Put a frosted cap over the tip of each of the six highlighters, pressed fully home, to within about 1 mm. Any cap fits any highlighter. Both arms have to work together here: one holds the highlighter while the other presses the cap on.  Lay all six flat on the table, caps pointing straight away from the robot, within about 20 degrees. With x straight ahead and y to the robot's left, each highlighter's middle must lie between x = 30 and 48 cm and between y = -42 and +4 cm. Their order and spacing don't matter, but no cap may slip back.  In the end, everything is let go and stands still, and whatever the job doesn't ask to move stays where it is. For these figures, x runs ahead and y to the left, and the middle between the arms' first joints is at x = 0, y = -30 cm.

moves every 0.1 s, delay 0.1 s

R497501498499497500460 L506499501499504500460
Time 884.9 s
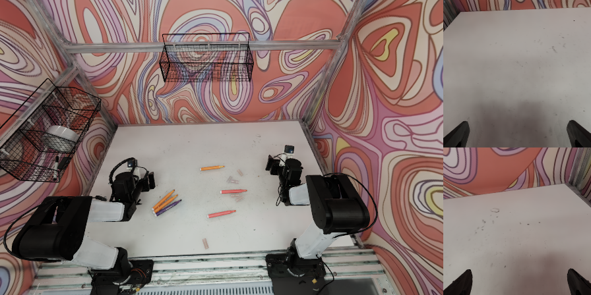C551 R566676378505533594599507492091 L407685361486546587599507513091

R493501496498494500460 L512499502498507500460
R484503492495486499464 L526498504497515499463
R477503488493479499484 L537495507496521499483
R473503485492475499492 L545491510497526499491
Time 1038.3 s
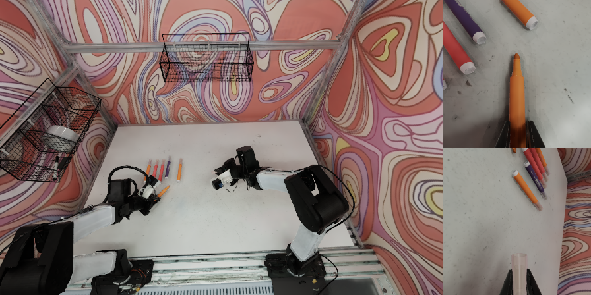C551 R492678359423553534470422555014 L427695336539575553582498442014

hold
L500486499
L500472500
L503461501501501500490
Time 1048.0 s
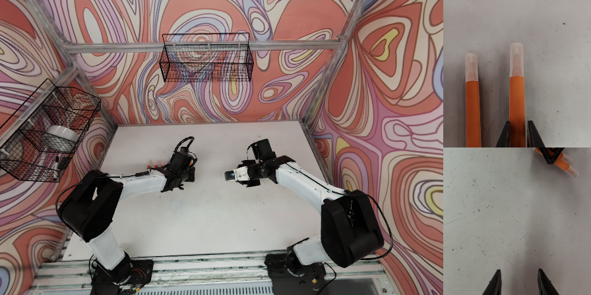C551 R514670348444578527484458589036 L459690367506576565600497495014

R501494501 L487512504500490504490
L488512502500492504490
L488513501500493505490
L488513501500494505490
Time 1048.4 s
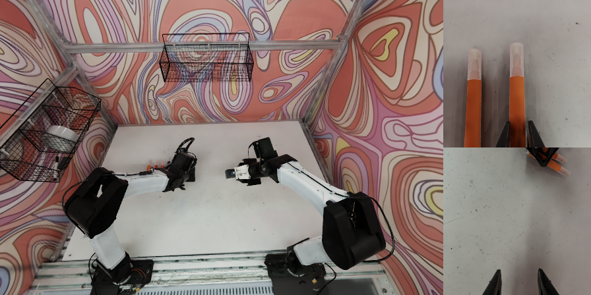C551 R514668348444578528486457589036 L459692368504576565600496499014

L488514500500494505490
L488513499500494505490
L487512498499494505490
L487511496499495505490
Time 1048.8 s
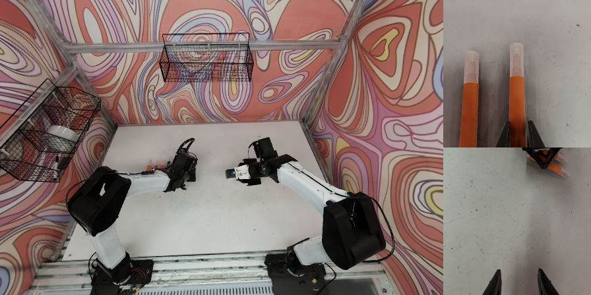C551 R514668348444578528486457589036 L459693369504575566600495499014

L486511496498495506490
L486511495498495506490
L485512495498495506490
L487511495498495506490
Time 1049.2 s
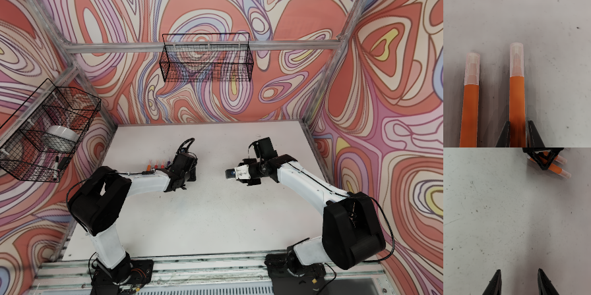C551 R514668348443577528486458589036 L458693370502575567600496501014

L489510495498496504490
L493505496498498503490
L496502497
L499501498
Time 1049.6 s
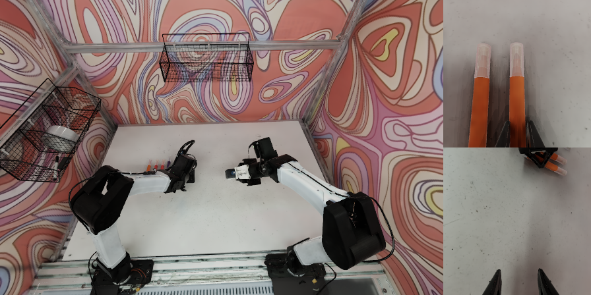C551 R514668348443577528486458589036 L456695369497575566600500504014

hold
hold
hold
L500500499499500500514
L500500499499500500512
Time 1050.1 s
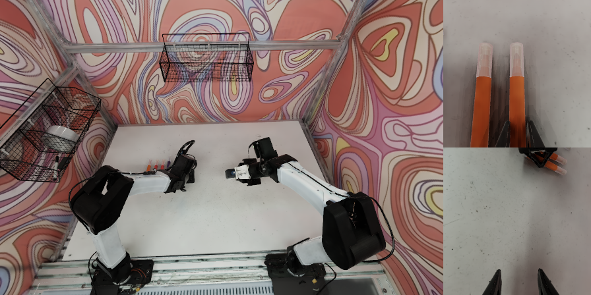C551 R514668348443577528486458589036 L456695369497575566600501504014

L501500499500500500510
hold
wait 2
L502486500
L502472500
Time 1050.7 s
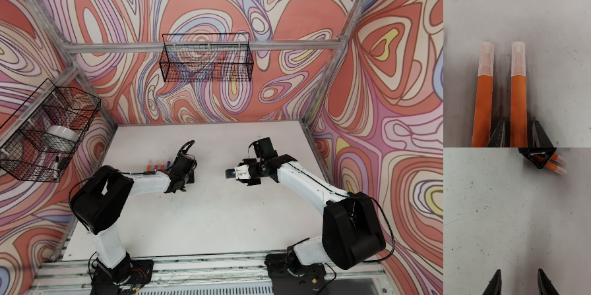C551 R514668348443577528486458589036 L455695368496576565600501504025

L494461489
L487450481
L482440474503500497511
L478440467501500498511
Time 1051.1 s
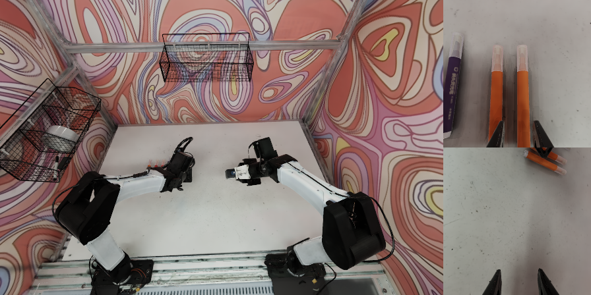C551 R514668348443577528486457589036 L453685364496576565600502504027

L483462476500500499506
L489483485
L494502493
L496506496
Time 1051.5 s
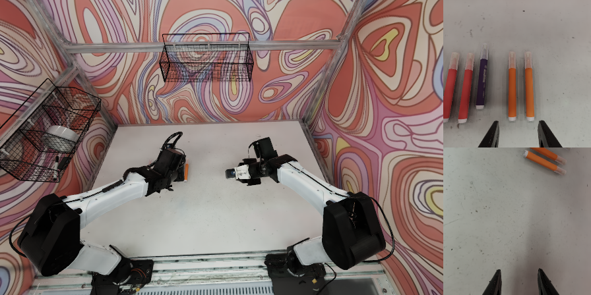C551 R514668348443577528486457589036 L449672357497575566600500504035

L498502499
hold
L500499502
L500498502
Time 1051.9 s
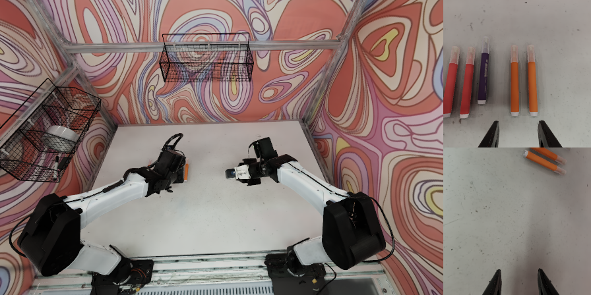C551 R514668348443577528486457589036 L449673356497576564600501503035

L501498502
L501497502
L502497503
L501496503
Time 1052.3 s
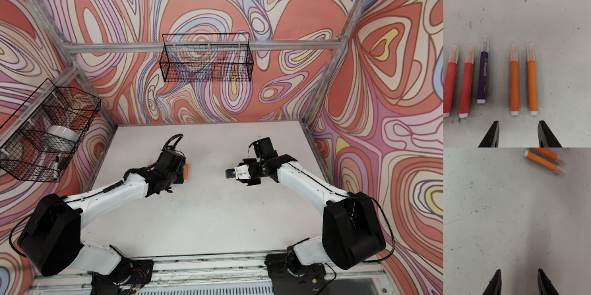C551 R514668348443577528486457589036 L449674356497576565600501503035

L501497502
L501498501
L500498501
hold
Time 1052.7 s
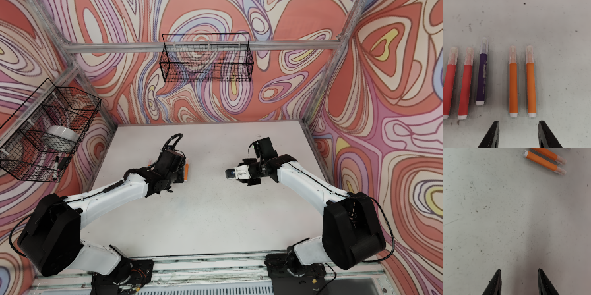C551 R514668348443577528486457589036 L449673357498576565600500503035

hold
hold
hold
hold
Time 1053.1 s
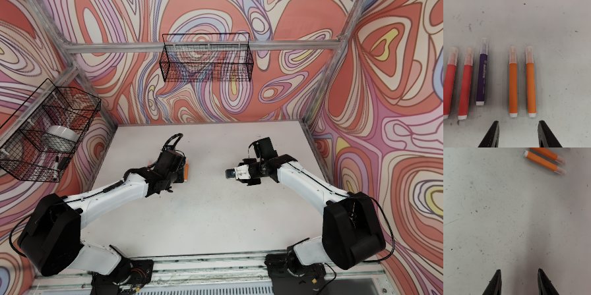C551 R514668348443577528486457589036 L449673357498576565600500503035

hold
hold
hold
hold
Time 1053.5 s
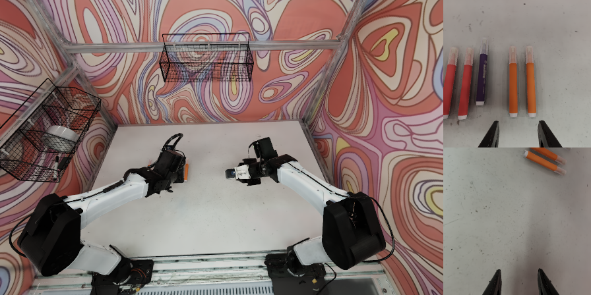C551 R514668348443577528486457589036 L449673357498576565600500503035

hold
hold
hold
hold
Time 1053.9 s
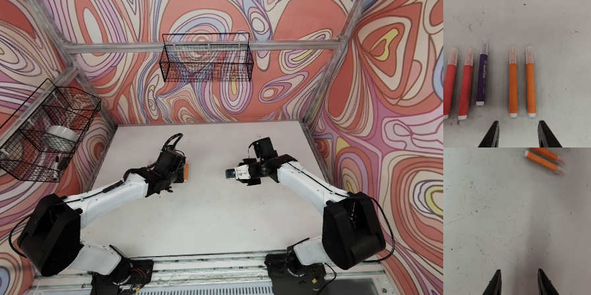C551 R514668348443577528486457589036 L449673357498576565600500503035

done
